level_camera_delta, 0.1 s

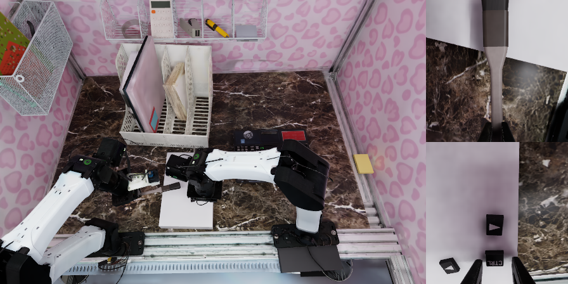R -41 818 262, 0 100 -1, 100 0 -8, 29. L -256 784 263, 28 96 5, 23 -1 -97, 10. Camera 875, -2 87 50, 100 2 0

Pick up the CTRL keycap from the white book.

R498508500500500499501 L500500500500500500490
